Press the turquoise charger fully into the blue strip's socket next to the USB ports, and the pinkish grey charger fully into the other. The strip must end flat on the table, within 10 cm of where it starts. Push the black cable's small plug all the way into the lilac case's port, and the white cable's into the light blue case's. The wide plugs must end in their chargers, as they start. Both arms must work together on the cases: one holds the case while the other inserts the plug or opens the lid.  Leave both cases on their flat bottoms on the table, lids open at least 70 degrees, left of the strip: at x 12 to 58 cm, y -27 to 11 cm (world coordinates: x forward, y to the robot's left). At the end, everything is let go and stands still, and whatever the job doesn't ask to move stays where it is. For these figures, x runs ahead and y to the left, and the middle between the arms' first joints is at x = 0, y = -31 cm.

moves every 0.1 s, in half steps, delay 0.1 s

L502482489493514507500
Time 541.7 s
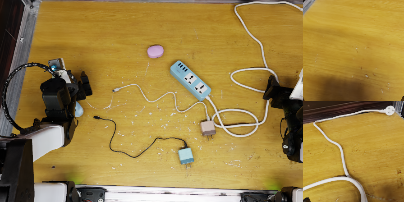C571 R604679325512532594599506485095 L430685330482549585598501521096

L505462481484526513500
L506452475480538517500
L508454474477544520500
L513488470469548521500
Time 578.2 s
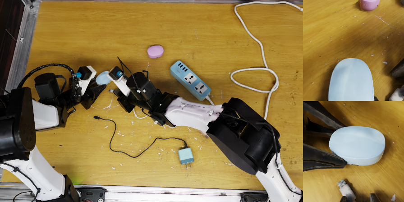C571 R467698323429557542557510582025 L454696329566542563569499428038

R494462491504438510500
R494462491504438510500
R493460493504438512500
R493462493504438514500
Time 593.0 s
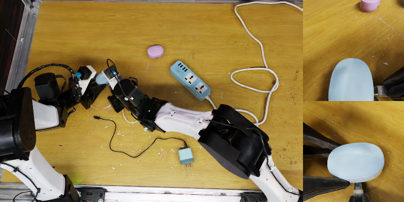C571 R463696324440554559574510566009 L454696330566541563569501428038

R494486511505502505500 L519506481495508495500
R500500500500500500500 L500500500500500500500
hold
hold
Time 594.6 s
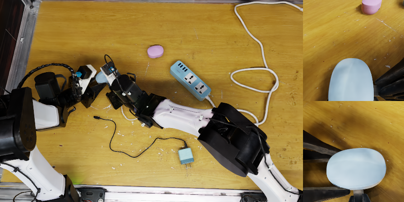C571 R461695327440555559574509567009 L454695331565540564569503428038

R488448540506506511500 L564516433478532477500
R490448538506506511500 L564518433478532477500
R490448538513506516500 L564518433478532477500
R490450536518508521500 L566518431478532477500
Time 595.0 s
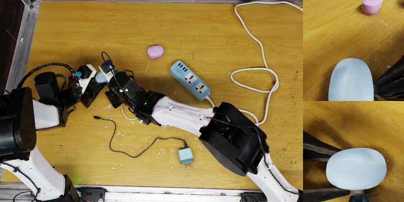C571 R461695327442559556574509567009 L454695331565540565569503428038

R492450536523508527500 L564516433478532477500
R492452536527508530500 L566516431478532477500
R492452536529508532500 L566516431478532477500
R492452536529508530500 L566516431480532477500
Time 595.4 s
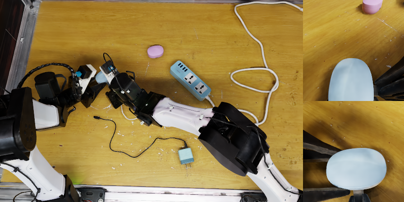C571 R461696327440556557573510567009 L454695331565541564570503428038

R492450536522508525500 L566516431480532477500
R492448536515508518500 L566516431478532475500
R494448535513508516500 L568516430478532475500
R494448535513508516500 L568516430478532475500
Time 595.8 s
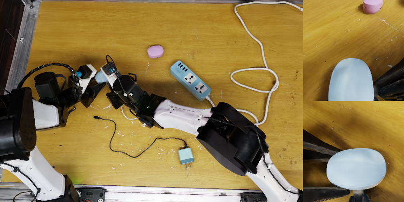C571 R461696327438553559573510568009 L454695331564541565570505428038

R493448533513508516500 L568516430478532475500
R493448533513508516500 L568516430478532475500
R494448535513508516500 L568516430478532475500
R494448535513508516500 L568516430478532475500
R493448533513508516500 L568516430478532475500
R493448533513508516500 L568516430478532475500
R494462527510508513500 L554516443482526479500
R497478521508506509500 L542518457485520484500
R498492514505504507500 L528518471490514489500
R499506506503502504500 L516520485495508495500
R499512504502502502500 L511520490497506496500
R500516500500500500500 L506518497498502498500
R500512502 L506514497498502498514
R500508502 L506510497500502498514
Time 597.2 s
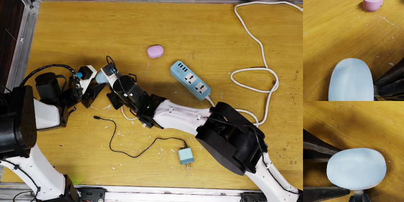C571 R461697327439553558573510568009 L454697331564541565570505428040

R500506502 L506510497498502498509
L507512495
L507514493
L507514493
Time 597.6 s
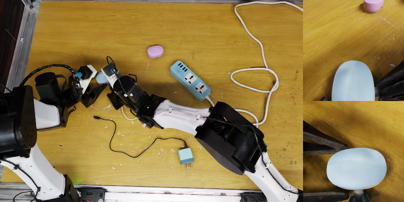C571 R461698327439553559573510568009 L454696331564540565570506428051

L500492490495502497507
L496470485498502498507
L490448487498502498505
L487430492
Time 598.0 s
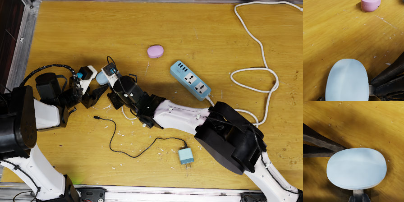C571 R461698328439553559573510567009 L455695330565541564569504427057

R500500498500500500514 L479446507498512498495
R500500498500500500513 L475470520496524499494
R500494498500500500523 L478492526493538497488
R502488498500500500515 L488510514489546496488
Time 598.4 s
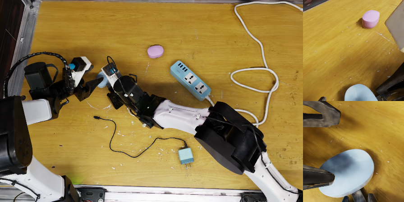C571 R461698328439552559573510567024 L452685335570538561564507423051

R500488498500500500529 L498524498485554494488
R500486500500500500521 L502522489485556492488
R495490505506500497521 L502518486485558492488
R489492510512500496511 L502516477484554490488
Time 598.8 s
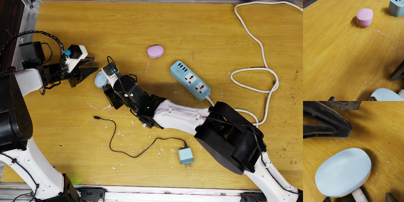C571 R461698328439552559573510567058 L450687343582540541542507410033

R489492510512500496506 L504510463482540491488
R492496513512502496510 L505510453482526489488
R496498513512504496510 L506508448484514488488
R494496515512504496505 L502508461486506490491
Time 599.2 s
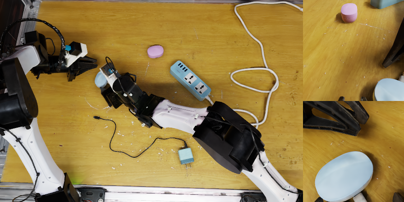C571 R460698329439551560573506569073 L450690343588541523523505403015

R494496515512504496500 L499510478491502491493
R492496513512504496500 L496512485491500493495
R494496511512504498500 L494510489491498493500
R495496509510504498500 L494506489491498493500
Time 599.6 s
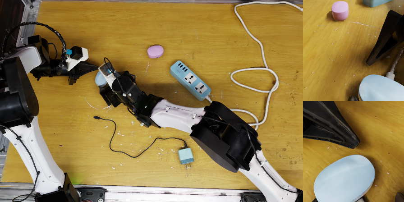C571 R459698331439549563573502569075 L451693341589540520521503402000

R497494505506504499500 L494500491493498493500
R498494502 L494498491493498493500
R498494502 L494498491493498493500
R498494500 L494498491493498493500
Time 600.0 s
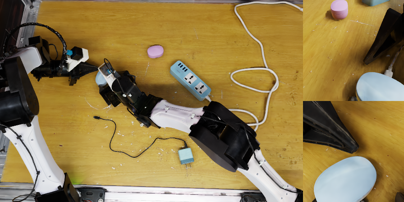C571 R459698332439547564573501568075 L451693341589540520521503402000

R498496500 L494498491493498495500
L495496495495498497500
L500496498
L500496500
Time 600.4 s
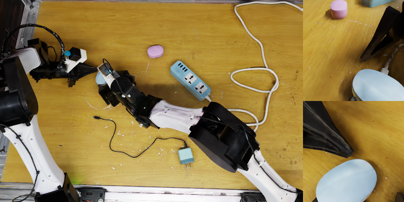C571 R459697332440546566574500567075 L450693339590538520522499402000

hold
hold
hold
hold
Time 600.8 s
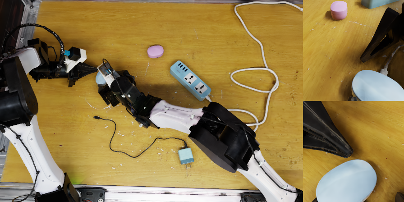C571 R459697332441546566574500567075 L450693339590538520522499402000

R498502500500484498500 L497502496500484500500
R496504499500468498500 L493504493500470500500
R494504499500454498500 L490500489502458500500
R496504501498446500500 L482482511511450504500
R498502502498458500500 L479472534515462508500
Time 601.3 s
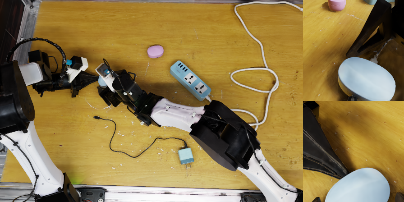C571 R458698331433547558565499576075 L451697332588538528534491406000

R493500495498456502500 L476476538516460510500
R488500488498452500500 L472482539514456510500
R490502487498460500500 L477488522509462509500
R492504485498456500495 L474484526512458510500
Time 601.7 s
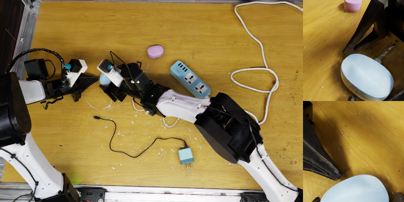C571 R457698333424547545550498587075 L450697332582538543549491414000

R500508488496452499495 L471478531516452512500
R500508490496460499500 L474476524514460510500
R504506489496472499500 L478474530514470510500
R503506483494482499500 L481474533514480510500
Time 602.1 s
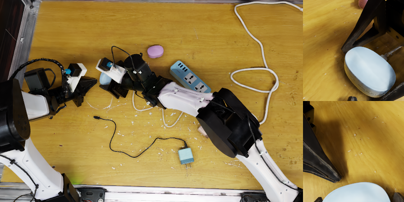C571 R456698333417547531534498594071 L449698331574539556563492423000

R501506484494486501500 L486476527514486510500
R502504488494490501500 L489478518511490508500
R500502490496492501500 L490480516511492508500
R501502492496494501500 L492482513509494507500
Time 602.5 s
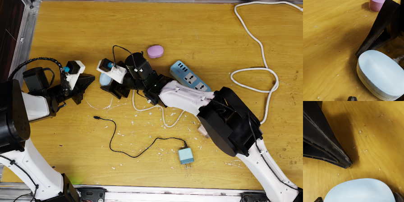C571 R457698332416547526529499596071 L447697334570539560567494426000

L496488511507496505500
L499496504
hold
R503500506
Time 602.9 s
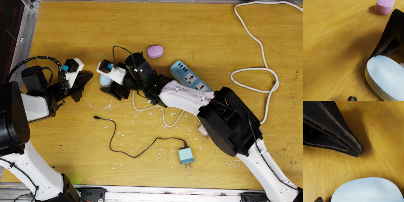C571 R456698330415547523527501596071 L446695335567538564569499428000

R503500506
R503500506
hold
hold
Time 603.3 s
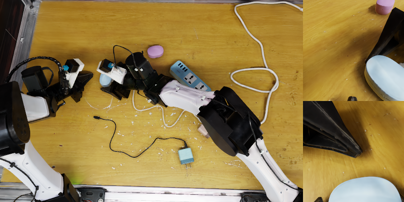C571 R457698331415547524527501596071 L446695335567538564569499428000

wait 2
R504500499500496500500 L509500494500494500500
R506500501500494500500 L515500492500488500500
R510498500500492500500 L517500491500484500500
R510498500502490500500 L510494500502480500500
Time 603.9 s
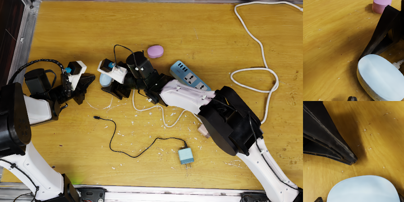C571 R457698331415547523526501597071 L449696333566539564570498429000

R508498497502490500500 L499490508504480501500
R509498494500486500500 L494490511506484501500
R511498494500482502500 L490490514506490501500
R513498494500482502500 L490492512504492501500
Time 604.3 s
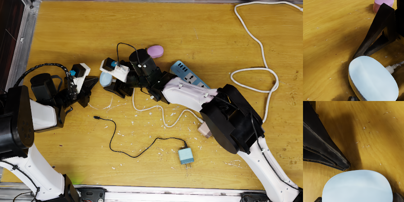C571 R459698332414547519522500598071 L450696332562539568575498433000

R509500494500488500500 L493496509
R503502491500492500500 L495498507
R498500490500494500500 L497498505
R496500490
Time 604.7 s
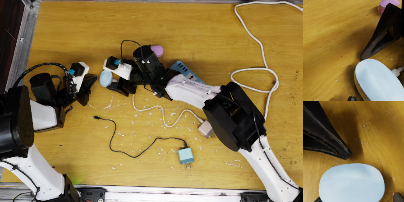C571 R461698332413547515518500598071 L449695333560539570576499435000

R496500490
R497500492
R497500494
hold
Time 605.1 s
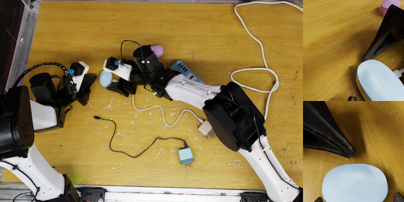C571 R461698332413546514516500599071 L449695333559539571577499436000

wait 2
R500500500500500500495
R500500500500500500495
R500500500500500500494
R500500500500500500494
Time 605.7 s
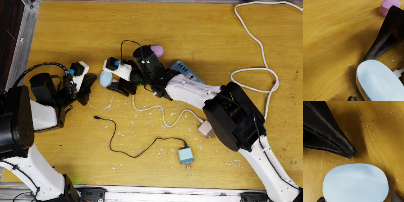C571 R461698332413547514516500599066 L449695333559539571577499436000

R500500500500500500494
R500500500500500500494
R500500500500500500494
R500500502500500500494
